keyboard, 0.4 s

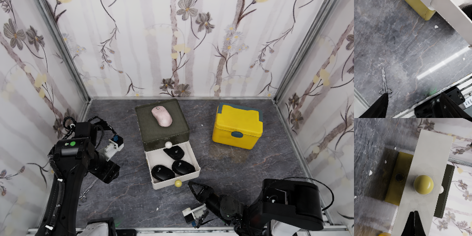R 67 782 297, -71 15 69, -26 -96 -6, 0. L -243 696 316, 13 97 21, 85 0 -52, 67. Camera 886, 1 78 63, 100 -1 0

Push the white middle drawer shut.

R> a16 f5 w47 q1 l1 L> x1
